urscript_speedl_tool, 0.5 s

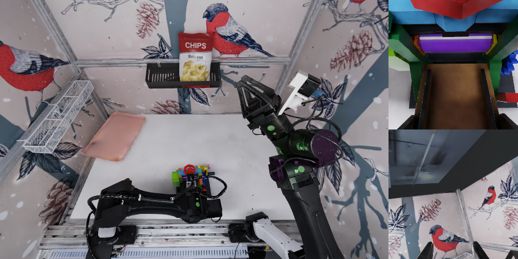R 111 227 324, -63 -60 50, 46 24 86, 33. L -19 792 272, -7 77 63, 100 1 9, 78. Camera 881, -1 77 64, 100 1 0

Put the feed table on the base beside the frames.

speedl(in_tool([0.000, 0.000, 0.000, 0.00, 0.00, 0.00]), a=5) # right
rq_move(168) # right
speedl(in_tool([0.005, 0.000, 0.016, 0.00, 0.00, 0.00]), a=5) # left
rq_move(157) # left
